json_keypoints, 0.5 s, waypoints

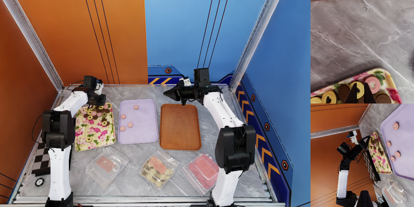R 457 -114 258, 32 87 -38, -23 -32 -92, 0. L 584 266 55, 52 -7 -85, -13 -99 -1, 11. Camera -128 -62 881, 64 0 -77, 0 -100 -1
{"right": {"points": [418.4, -217.7, 304.3, 459.5, -110.6, 267.7, 454.9, -117.0, 249.3]}, "left": {"points": [522.0, 273.9, 157.5, 581.8, 250.8, 55.0, 586.0, 281.3, 55.1]}}

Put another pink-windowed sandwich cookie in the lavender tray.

{"right": {"points": [418.4, -217.6, 304.9, 459.0, -110.4, 268.1, 454.4, -116.8, 249.8]}, "left": {"points": [522.3, 270.2, 154.8, 581.2, 252.3, 51.3, 583.8, 272.3, 51.3]}}
